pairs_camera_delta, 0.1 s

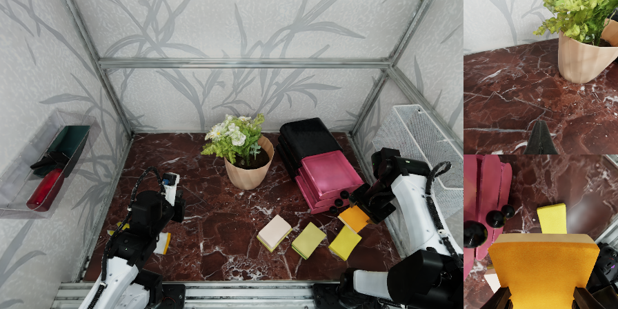R 408 186 748, 0 62 79, 55 66 -52, 54. L -168 128 771, 27 -38 88, 95 23 -20, 0. Camera 882, 0 -64 -77

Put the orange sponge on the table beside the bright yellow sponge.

R: position x=+6 y=+32 z=+35 rotation rx=+0.0 ry=-2.9 rz=-3.4 grip=-4 | L: position x=+0 y=+0 z=+0
